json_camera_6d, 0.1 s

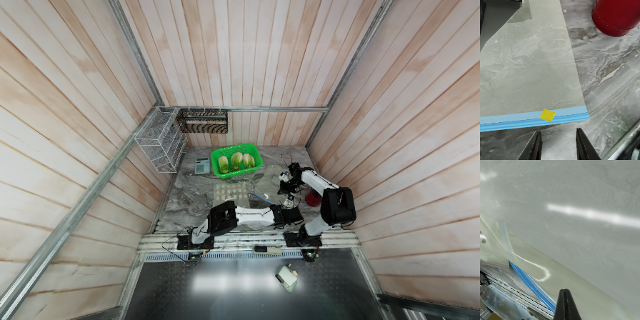R 254 216 876, -49 60 63, 87 34 35, 0. L 271 306 795, 43 13 89, 82 35 -45, 32. Camera 886, 0 -63 -77
{"right": {"position": [0.254, 0.216, 0.876], "rotation": [0.005, -0.722, 0.692, 0.874, 0.340, 0.349], "gripper": 0.000}, "left": {"position": [0.271, 0.306, 0.795], "rotation": [0.374, -0.926, -0.044, 0.819, 0.352, -0.452], "gripper": 0.032}}

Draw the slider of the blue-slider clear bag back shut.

{"right": {"position": [0.255, 0.199, 0.868], "rotation": [0.008, -0.765, 0.643, 0.890, 0.299, 0.345], "gripper": 0.000}, "left": {"position": [0.271, 0.306, 0.795], "rotation": [0.376, -0.926, -0.045, 0.819, 0.354, -0.451], "gripper": 0.033}}
